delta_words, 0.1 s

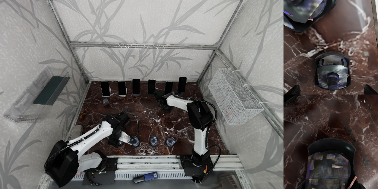R 232 823 530, 33 86 38, 77 -2 -63, 63. L -133 788 255, 0 100 1, -35 1 -94, 84. Camera 854, 2 78 63, 100 -3 0

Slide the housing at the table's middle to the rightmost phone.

R right 25 up 9 away 20 tipaway 2 ccw 5 tipleft 2 close 5 L right 0 tipaway 0 open 1
